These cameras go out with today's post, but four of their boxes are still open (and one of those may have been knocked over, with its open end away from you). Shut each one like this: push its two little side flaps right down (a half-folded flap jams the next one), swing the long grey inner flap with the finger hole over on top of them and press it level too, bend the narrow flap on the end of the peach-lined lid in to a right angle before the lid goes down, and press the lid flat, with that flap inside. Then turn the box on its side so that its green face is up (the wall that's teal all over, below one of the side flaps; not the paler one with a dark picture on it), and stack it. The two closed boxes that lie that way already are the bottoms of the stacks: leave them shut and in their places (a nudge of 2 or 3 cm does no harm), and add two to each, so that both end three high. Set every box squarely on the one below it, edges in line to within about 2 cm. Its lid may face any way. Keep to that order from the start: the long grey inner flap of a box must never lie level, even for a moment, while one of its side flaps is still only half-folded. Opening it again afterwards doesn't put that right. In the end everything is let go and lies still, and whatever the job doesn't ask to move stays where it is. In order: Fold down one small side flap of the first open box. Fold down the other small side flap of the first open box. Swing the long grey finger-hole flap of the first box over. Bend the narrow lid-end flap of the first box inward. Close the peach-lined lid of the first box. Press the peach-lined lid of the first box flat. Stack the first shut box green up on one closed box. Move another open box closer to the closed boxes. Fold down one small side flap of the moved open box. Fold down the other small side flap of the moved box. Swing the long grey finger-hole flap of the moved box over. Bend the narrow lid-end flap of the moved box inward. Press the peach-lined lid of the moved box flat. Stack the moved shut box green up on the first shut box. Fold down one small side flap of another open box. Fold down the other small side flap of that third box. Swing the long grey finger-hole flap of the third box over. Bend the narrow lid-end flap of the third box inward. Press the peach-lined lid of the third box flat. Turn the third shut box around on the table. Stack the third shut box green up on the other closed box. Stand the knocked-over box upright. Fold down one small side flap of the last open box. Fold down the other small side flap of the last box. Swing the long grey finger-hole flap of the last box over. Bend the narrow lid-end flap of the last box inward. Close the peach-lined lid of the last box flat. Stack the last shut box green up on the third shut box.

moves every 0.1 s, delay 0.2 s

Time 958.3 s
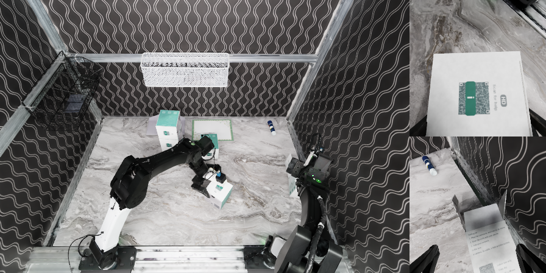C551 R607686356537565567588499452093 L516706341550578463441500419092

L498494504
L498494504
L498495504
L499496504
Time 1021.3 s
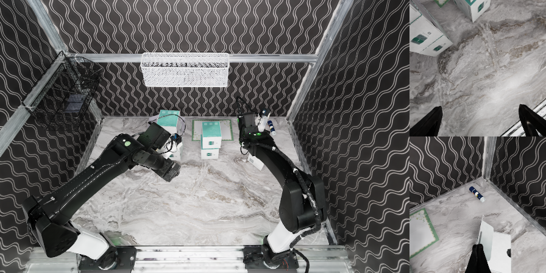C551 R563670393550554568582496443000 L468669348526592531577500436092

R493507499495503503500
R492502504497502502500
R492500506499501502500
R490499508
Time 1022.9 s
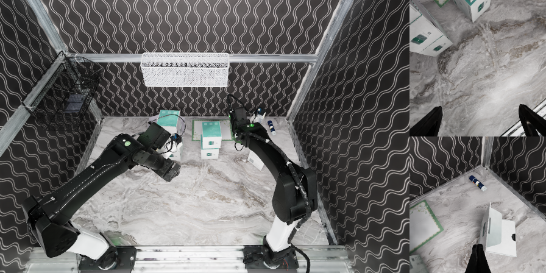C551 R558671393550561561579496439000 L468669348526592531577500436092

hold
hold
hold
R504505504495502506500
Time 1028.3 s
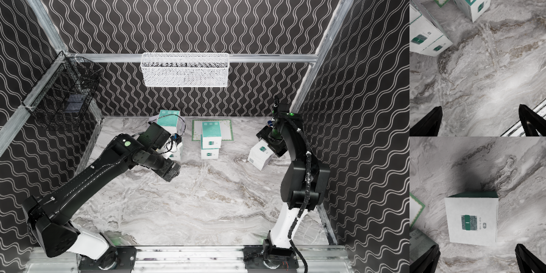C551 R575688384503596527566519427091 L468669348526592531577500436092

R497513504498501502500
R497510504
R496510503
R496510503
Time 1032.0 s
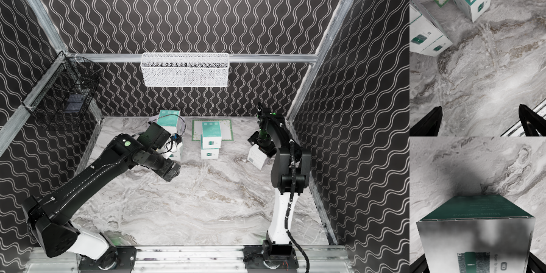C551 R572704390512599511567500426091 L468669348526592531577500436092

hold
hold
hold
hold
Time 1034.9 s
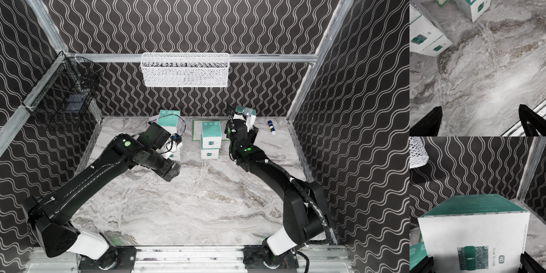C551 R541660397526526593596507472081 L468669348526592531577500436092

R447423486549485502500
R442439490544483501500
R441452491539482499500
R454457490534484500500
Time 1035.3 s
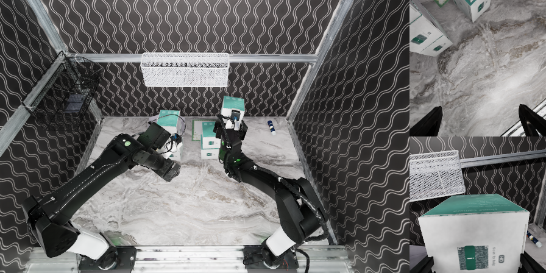C551 R527651396515497599599509485082 L468669348526592531577500436092

R468456489531487503500
R487461487527491507500
R498471486523495509500
R502478486520496509500
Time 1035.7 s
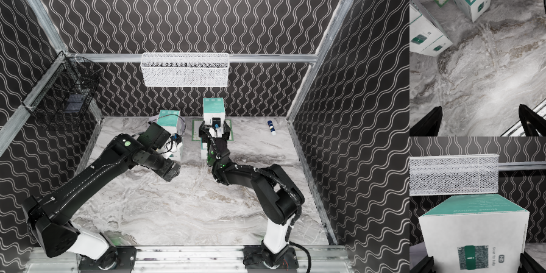C551 R510657398499485599600501501082 L468669348526592531577500436092

R503484487517497508500
R502487489514497507500
R502489490513497506500
R501495492509498503500
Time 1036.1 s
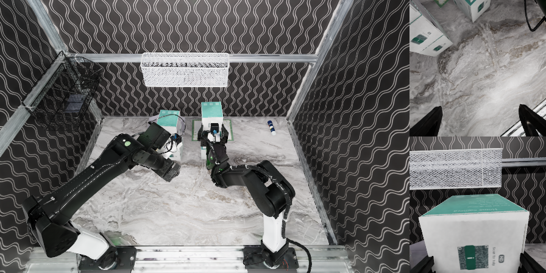C551 R509664398498482598600500502082 L468669348526592531577500436092

R500502495505498501500
R501500495504498500500
R501504495502498499500
R501503495
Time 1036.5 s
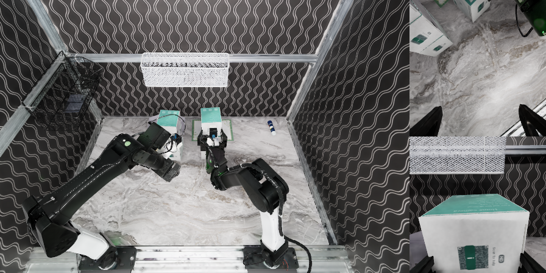C551 R509672399498485599600498502082 L468669348526592531577500436092

R501503495
R501502495
R501502495
R500502495
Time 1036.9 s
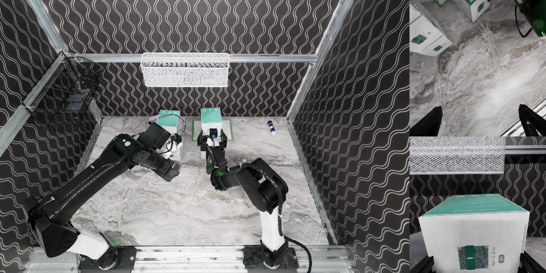C551 R509672399498485599600498502082 L468669348526592531577500436092

R500502495
R500501496
R500500498
hold
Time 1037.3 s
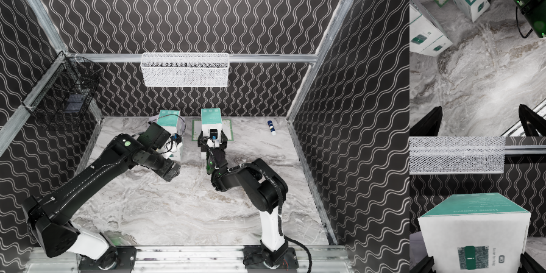C551 R509673398497484599600498503082 L468669348526592531577500436092

hold
hold
hold
R500500501500499500514
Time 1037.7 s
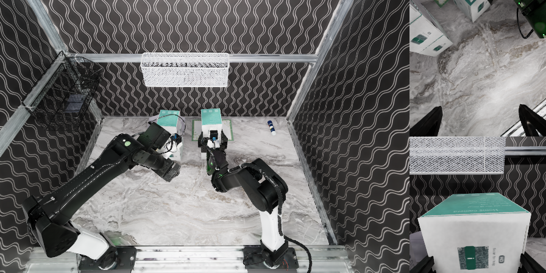C551 R509673397497484599600498503082 L468669348526592531577500436092

R500500501500499500511
R500500501500500500508
R500497501
R500496501
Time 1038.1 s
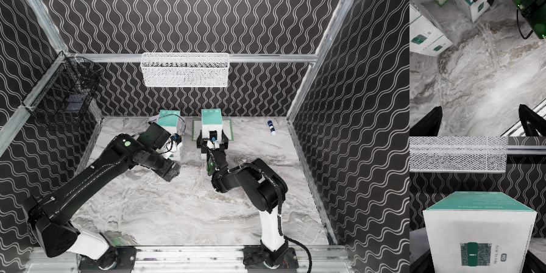C551 R509674397495484599600496504091 L468669348526592531577500436092

R501496501
R501496501
R500496501
R500496501
R500496501
R501496501
R501496501
R500496501
R500496501
R500496500
R501498500
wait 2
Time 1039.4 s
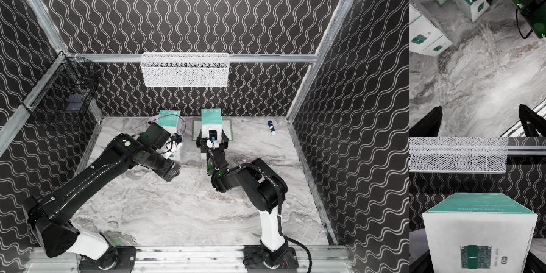C551 R509673397496484599600496504091 L468669348526592531577500436092

hold
R501494499
R500489499
R501477500
R501465500
R501448499
R501437498
R501441498
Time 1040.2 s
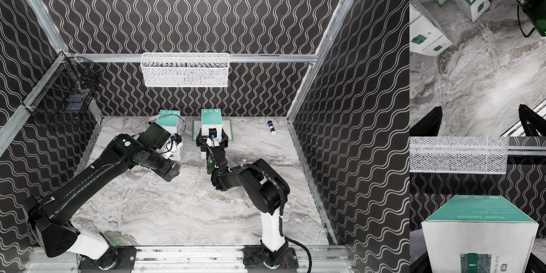C551 R509670398496485599600496503091 L468669348526592531577500436092

R501451498
R501469489497499498500
R501480479496499497500
R501490480497499498500
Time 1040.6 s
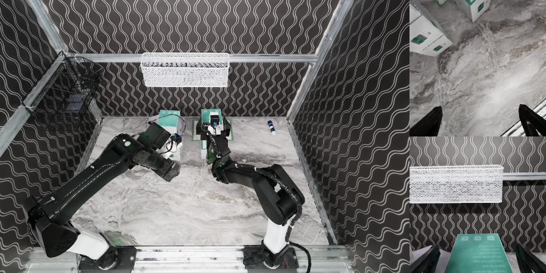C551 R509651398497481598600499503091 L468669348526592531577500436092

R500497484498500498500
R500505492497500498500
R501509495497500497500
R500508495497500497500
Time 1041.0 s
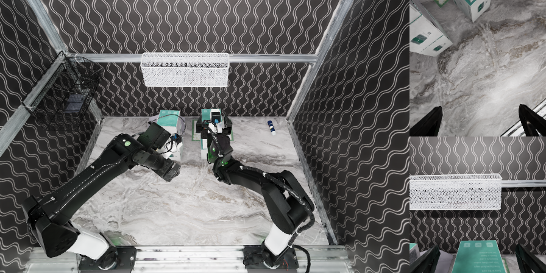C551 R509644394496481598600499504091 L468669348526592531577500436092

R501506494498500498500
R501503495
R501498496
R501495497
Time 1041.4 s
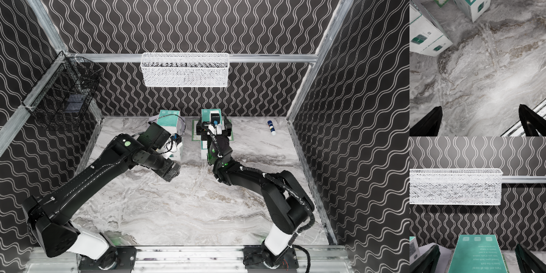C551 R509648394496484599600497504091 L468669348526592531577500436092

R500496498
hold
hold
hold
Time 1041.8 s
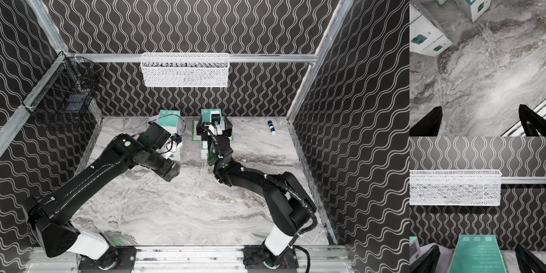C551 R510646393496484599600498504091 L468669348526592531577500436092

hold
hold
hold
hold
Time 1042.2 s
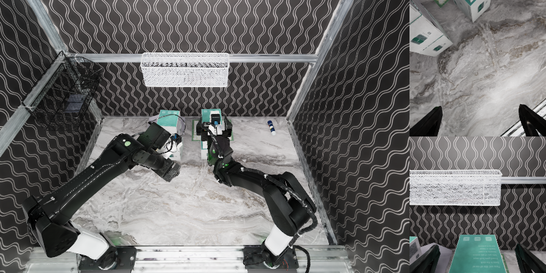C551 R509646393496484599600498504091 L468669348526592531577500436092

hold
hold
hold
hold
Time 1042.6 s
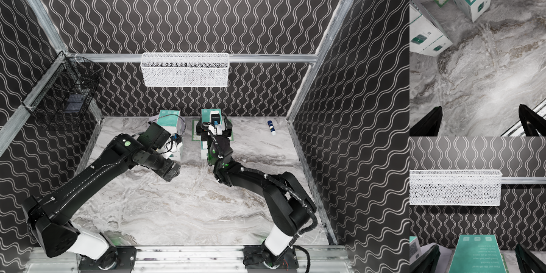C551 R509646393496484599600497504091 L468669348526592531577500436092

hold
hold
hold
hold
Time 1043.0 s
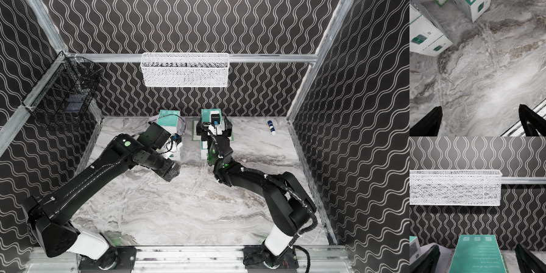C551 R509646393496484599600497504091 L468669348526592531577500436092

done
